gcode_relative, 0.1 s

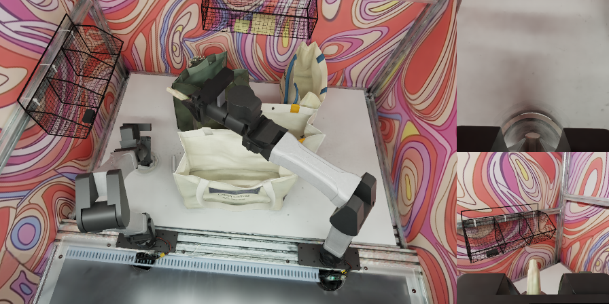R 303 173 382, 50 87 -2, 87 -50 0, 15. L 293 381 20, 58 13 -81, 13 -99 -7, 15. Camera -155 27 961, 48 3 -88, 9 -100 1

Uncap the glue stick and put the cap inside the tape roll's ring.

T1 G91 G1 X0.0 Y0.0 Z0.0 A0.0 B0.0 C0.0 S0.0
T2 G91 G1 X-0.8 Y-0.2 Z0.3 A0.0 B0.0 C0.0 S30.9
